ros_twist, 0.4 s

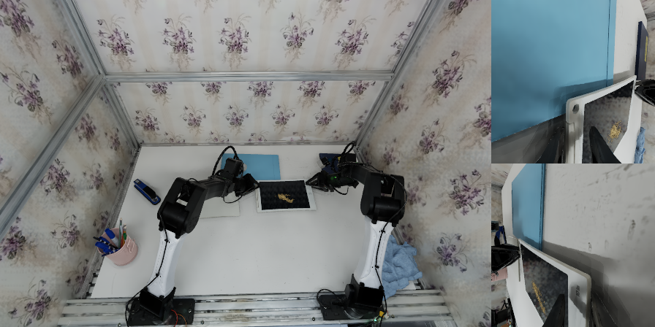R 477 -262 20, 27 74 -61, 9 -65 -75, 23. L 467 -20 20, 33 -71 -62, -2 -66 75, 22. Camera -129 56 882, 65 -3 -76, -3 -100 2

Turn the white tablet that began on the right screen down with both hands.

right_twist: {linear: {x: -0.006, y: -0.010, z: 0.006}, angular: {x: 0.02, y: -0.11, z: 0.05}}
right_gripper: {position: 0.022}
left_twist: {linear: {x: -0.015, y: 0.005, z: 0.005}, angular: {x: -0.06, y: -0.15, z: -0.11}}
left_gripper: {position: 0.022}
